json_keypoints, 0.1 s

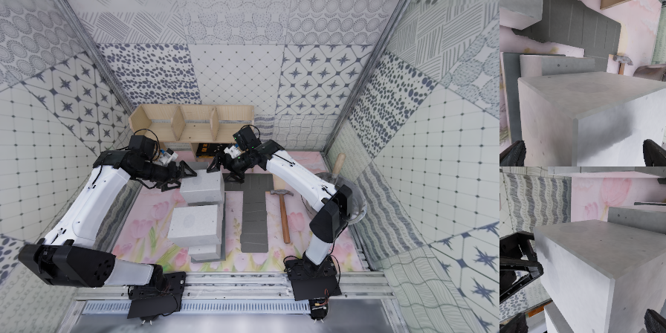R 305 40 293, 4 81 -59, 2 -59 -81, 87. L 310 169 272, 21 -61 -77, 2 -78 62, 88. Camera -75 -44 804, 63 -6 -78, -10 -100 0
{"right": {"points": [300.6, -56.7, 363.7, 304.0, 71.8, 336.3, 305.6, 8.4, 249.6]}, "left": {"points": [284.8, 242.2, 364.0, 311.4, 127.1, 305.9, 309.5, 211.6, 238.4]}}

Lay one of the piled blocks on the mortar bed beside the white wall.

{"right": {"points": [299.6, -50.7, 349.8, 303.2, 77.0, 317.9, 301.6, 9.8, 232.8]}, "left": {"points": [278.6, 240.3, 365.3, 305.7, 124.3, 309.3, 306.8, 208.2, 240.7]}}
